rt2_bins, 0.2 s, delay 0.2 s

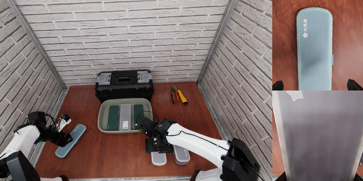R 166 -141 97, 3 -2 -100, -2 -100 2, 74. L 262 382 92, 30 -16 -94, -46 -89 0, 87. Camera -75 -41 822, 68 0 -73, -3 -100 -3

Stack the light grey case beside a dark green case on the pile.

0 134 97 125 128 128 124 104 128 128 128 128 128 128 0
